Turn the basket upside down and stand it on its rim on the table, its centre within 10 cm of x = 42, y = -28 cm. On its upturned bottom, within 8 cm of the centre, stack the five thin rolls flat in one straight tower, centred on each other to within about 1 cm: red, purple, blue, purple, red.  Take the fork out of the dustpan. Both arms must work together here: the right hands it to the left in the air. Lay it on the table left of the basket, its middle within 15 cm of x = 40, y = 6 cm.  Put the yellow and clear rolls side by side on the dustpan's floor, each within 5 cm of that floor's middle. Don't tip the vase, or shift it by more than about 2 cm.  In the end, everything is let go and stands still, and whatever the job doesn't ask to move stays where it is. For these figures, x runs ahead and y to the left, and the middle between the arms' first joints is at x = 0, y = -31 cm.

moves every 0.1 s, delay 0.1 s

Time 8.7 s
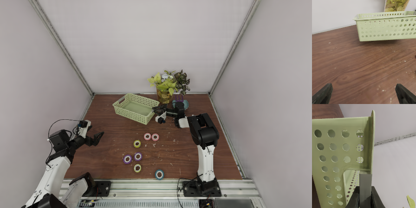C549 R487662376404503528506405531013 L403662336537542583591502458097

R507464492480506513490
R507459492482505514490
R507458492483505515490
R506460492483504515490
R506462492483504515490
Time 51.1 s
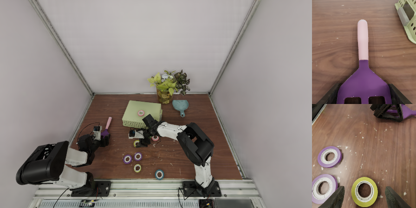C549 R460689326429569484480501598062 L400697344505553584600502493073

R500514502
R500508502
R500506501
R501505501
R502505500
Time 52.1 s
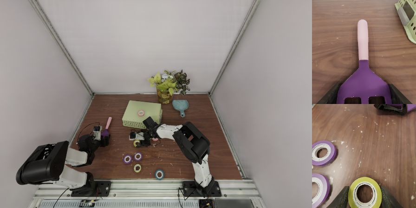C549 R459694326428568485480499598048 L400697344505553584600502493073

R503503498
R503503498
R503503498
R503503498
R504488498
R505473498
R505468498
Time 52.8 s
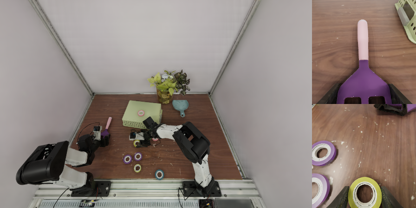C549 R459694326428568485479500598048 L400697344505553584600502493073

R514461506501503500490
R521456517504505502490
R526454524506506504490
R531457524506507504490
R534464520505506503490
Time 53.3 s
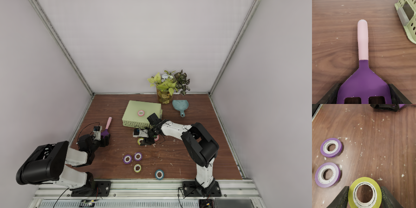C549 R468686328430570487486504599048 L400697344506553584600501492073

R533470515504506502490
R534471515504505502490
R534470515505505503490
R533469515505505503490
R534469515505505504490
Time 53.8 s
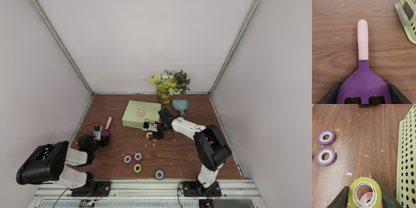C549 R483680336430572496497503600047 L400697344506553584600501492073

R533468515505505504490
R532469514505505504490
R531470514505505504490
R530470515505505505490
R530471518505505505490
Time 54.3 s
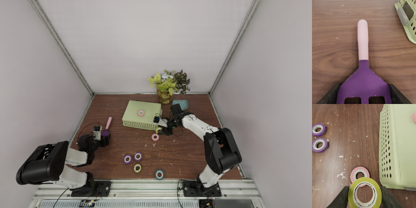C549 R499676343431572505509502600047 L400697344506553584600501492073

R531470520506506505490
R530469523507506506490
R529468526509507506490
R528470529509507506490
R527473530509508506490
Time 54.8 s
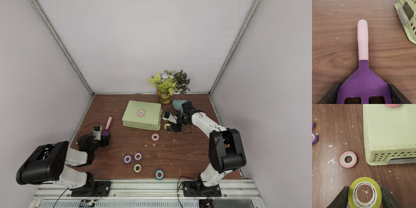C549 R514675350432572514523503597047 L400697344506553584600501492073

R527476532509509506490 L500500500500500500520
R528481533509509506490 L500500500500500500520
R527484536508510506490 L500500500500500500518
R527486538509510506490
R525486538509510506490 L500486496
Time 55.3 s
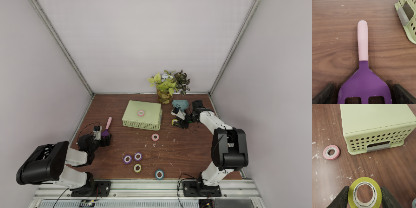C549 R528674358433570526537501593047 L400697344506553584600501492091

R523485537509509506490 L500472491
R518483533509508505490 L500465489
R520483535509509506490 L509472481495504502500
R524483537510510506490 L517489472486506503500
R519483532509507505490 L515503474484506502500
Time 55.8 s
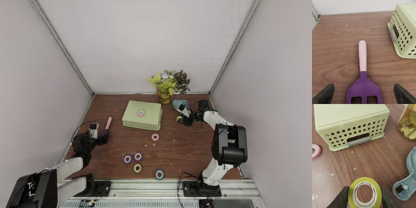C549 R538677367435567536549500587047 L401682343506546589600504491091

R521483534509508505490 L521509471482508504500
R522482537510509506490 L524514469480509506500
R528483541510510506490 L531511465480512507494
R533485543510512506490 L530502465483512509494
R534484543511512506490 L527501465484511509494
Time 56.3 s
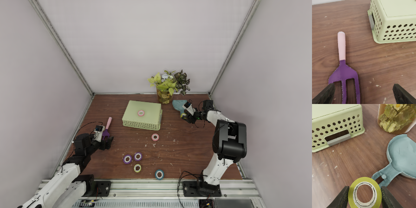C549 R548680376439564546561501579047 L413681333518559579596505474088

R532483543511512507490 L526503464483511510500
R533482543512511507490 L524504463483511510500
R533482544512511507490 L523502464485511509500
R533482545512511507490 L522501465486510508495
R533481545512511506490 L522499465487510508495
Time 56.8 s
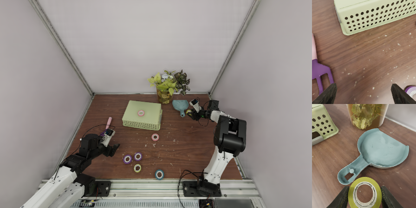C549 R561683387444559558574503568047 L429679321530571564587507451083

R529481548510509506490 L522496467487510508495
R525481550509507505490 L521495469488510507500
R518481553506503505490 L521496470488510507500
R511483552503501504490 L520497470489510507500
R505483537502499503490 L511498479492505506500
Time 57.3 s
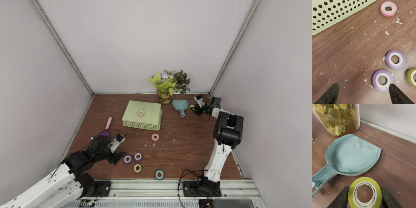C549 R571685403448554566580506559047 L443677308538580546573504432077

R499487529499498503490 L508502483494503505495
R495490525497497503490 L506506486495503504495
R494491529498496503490 L508507486496504504500
R492491520499497502490 L504504491497502503500
R492492515498497502490 L500506496
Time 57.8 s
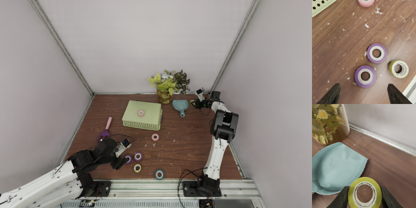C549 R573685415446555564580509559047 L449679301540585534565500424073

R493491513499497502490 L497508500
R495489518501497501490 L497511501
R495489515501498501490 L495513500
R494490513500497501490 L496511501
R494489513 L497510501
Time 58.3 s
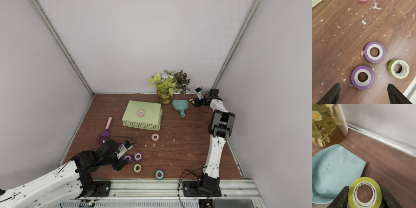C549 R572686419444557560579514560047 L450682300540586533564500423073

R494489514501497501490 L497510501
R494490512 L496510501
R494490509502498500490 L496507501
R494490506503498500490 L496504501
R495489505503498500490 L496502501
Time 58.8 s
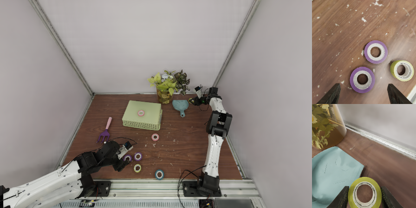C549 R572686422443558558578516560048 L450685300540585533565500424073

R496488506504498500490 L495502500
R497487507505498500490 L495503500
R497487507505498499490 L495503500
R497488507505498499490 L495503500
R496491504504498500490 L497502499
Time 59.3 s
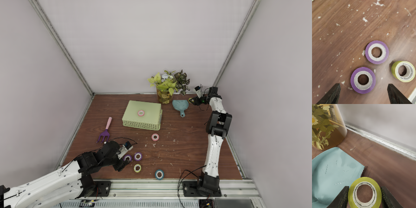C549 R571685422443558558578516561048 L450686300539585534565500424073

R497496502 L497502499
L498502498
L498501499
L498501499
hold
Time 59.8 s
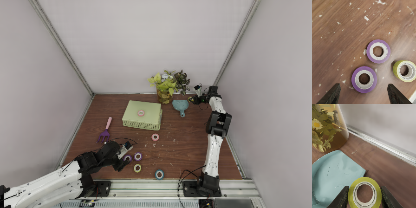C549 R570683423442557559577515562048 L449686300538586534566501425073

hold
hold
hold
hold
L499510497
L496522495
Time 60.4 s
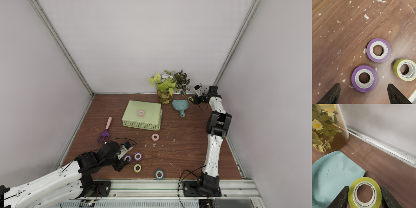C549 R570683423442556559577514562048 L449687300537586534566501425073

L496528496
L501526501
L508513507504501496500
L510506509504501495500
R500500500 L500500500500500500500
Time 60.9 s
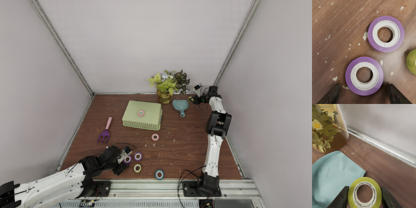C549 R570683423442556559577514562048 L445698297534589531566501425072

L500500500500500500500
L499498499
hold
L499500498
L499500498
L503500501500501499500
L506499504501501498500
L506500504
L506500504502500497500
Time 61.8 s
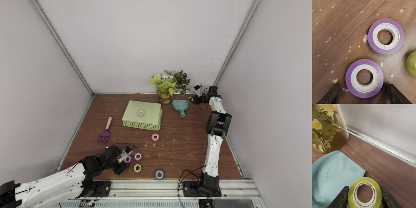C549 R570683423442556559577514562048 L446698298535588532566501425072

L505500504502500497460
L505500503501500498460
L504501502501501498460
L504500502501501498460
L503500501501501498460
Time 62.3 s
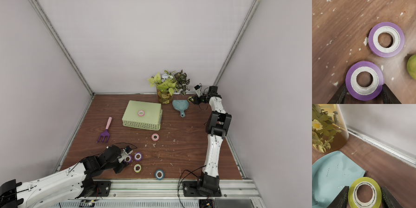C549 R570683423442556559577514562048 L447698298536587533566502425052

L503500501501500498460
L503485502
L503470502
L502470502
L507466513
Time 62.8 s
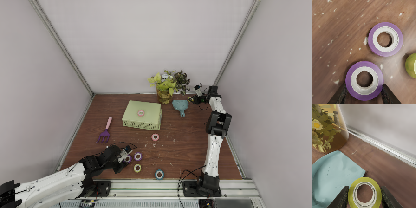C549 R570683423442556559577514562048 L447695299536587533566502425052

L507470521
L509472530
L513474533
L515476534500502499490
L516476534
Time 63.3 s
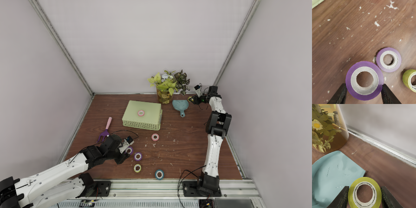C549 R570683423442556559577514562048 L450686309534588533568501427052

L517474536502502498490
L517474536502502498490
R494501500 L516475535
R488503500500499500490 L515475535
R483504500 L514476535501501499490
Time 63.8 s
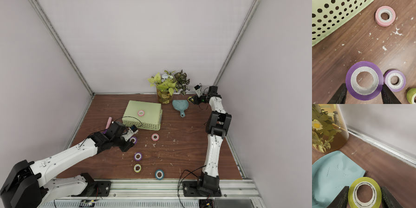C549 R570683423442556559577514562048 L455679323535588534568501427052

R477505501499498500490 L514476535
R476502502500497500490 L513477534
R477497503 L513477534
R480499503501499499490 L513477533500501500490
R482502502 L513477533
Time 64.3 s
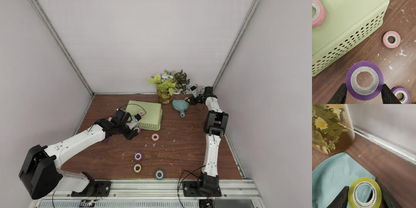C549 R562686423439556556574516565048 L461672338535587535569501427052

R483503501500500497490 L512479534500500500490
R483502501500501496490 L510481534
R487500499500501496490 L506487522
R488499498500501496490 L504492520
R491493500502502496490 L502495519
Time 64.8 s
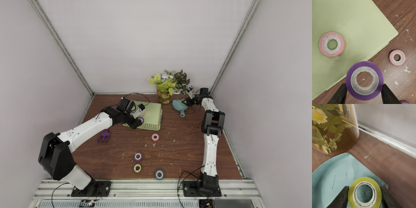C549 R556691423439559553574516566048 L466666351534587536570502428052

R492489501502502496490 L503495523
R494489500502502496490 L502495517
R493490499501502497490 L502496513
R493490499501502497490 L502496512
R494490498500502497490 L502496514
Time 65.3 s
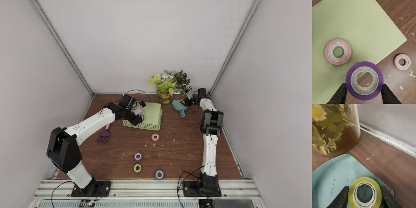C549 R553692424441560555574513566048 L466667357534588535570502428052

R494490498500502497490 L501497513
R493491497500501497490 L501497512
R493491497 L502496512
R492491497 L502496512
R492492496 L502496510
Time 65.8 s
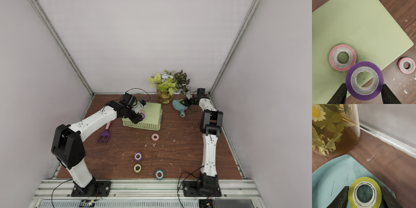C549 R553693424442560555575512565048 L466668361534588534570502428052

R493492496 L502495507
R494492496 L502494506
R494491496 L502493505
R494491496 L502494505
R494491496 L502494504
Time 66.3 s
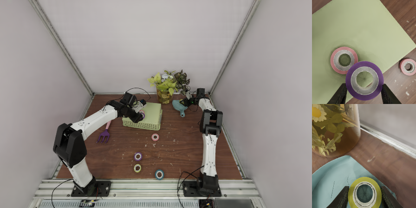C549 R552693424443560555575511565048 L466669362534588534569502428052

R495492496 L501494504
R498492498 L501495503
R502492500 L500497501
R504492502
R504492502
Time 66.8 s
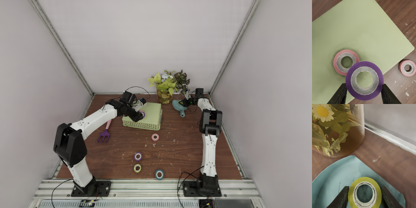C549 R550692423443562554575512565048 L466667363535587535569501427052

R504494502
R502495502
R501497501
R501498501
R501498501
R501498501
R501498501
R500498501
R500498501
R501498501
R501498501
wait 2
L497502512
L495504524
